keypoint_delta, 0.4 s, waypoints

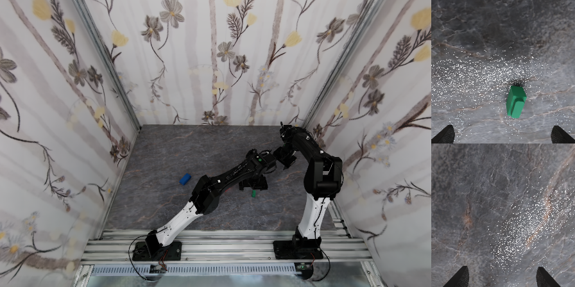R 363 813 522, 0 100 -1, 65 -1 -76, 59. L 194 835 390, 9 100 -3, 100 -9 -1, 87. Camera 899, 1 77 64, 100 -1 0

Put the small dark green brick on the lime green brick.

R500500503499500503504500496 L510504497483500438517500566
